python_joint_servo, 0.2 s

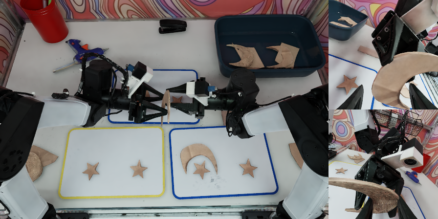R joints 22 111 39 67 -64 -19, 310 -18 147, 8 100 -3, 96 -7 28, 36. L joints -23 110 48 32 66 4, 308 9 111, -2 -98 -20, -91 -7 41, 67. Camera -11 -3 718, 45 0 -89, -1 -100 -1
right.servo_j([0.382, 1.929, 0.685, 1.178, -1.113, -0.337])
right.gripper.move(0.036)
left.servo_j([-0.407, 1.911, 0.834, 0.550, 1.149, 0.062])
left.gripper.move(0.067)

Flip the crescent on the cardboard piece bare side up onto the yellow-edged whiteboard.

right.servo_j([0.382, 1.929, 0.685, 1.176, -1.113, -0.337])
right.gripper.move(0.026)
left.servo_j([-0.405, 1.914, 0.837, 0.554, 1.148, 0.058])
left.gripper.move(0.068)
